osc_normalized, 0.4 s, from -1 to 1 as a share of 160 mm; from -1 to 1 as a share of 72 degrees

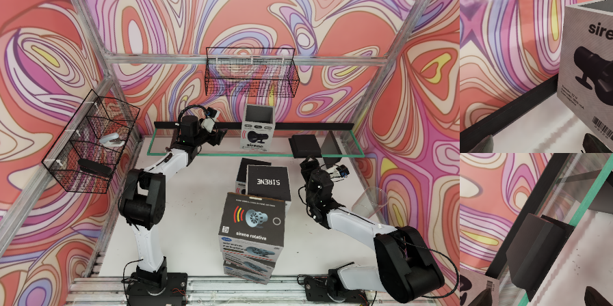R 395 -264 199, 95 -25 -17, -27 -51 -82, 72. L 548 119 248, 79 -56 -23, -59 -81 -6, 69. Camera -155 54 881, 66 2 -75, 3 -100 0

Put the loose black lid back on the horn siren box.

[0.019, 0.029, -0.195, 0.281, -0.114, 0.034, -0.56, 0.000, 0.000, 0.000, 0.000, 0.000, 0.000, -0.49]
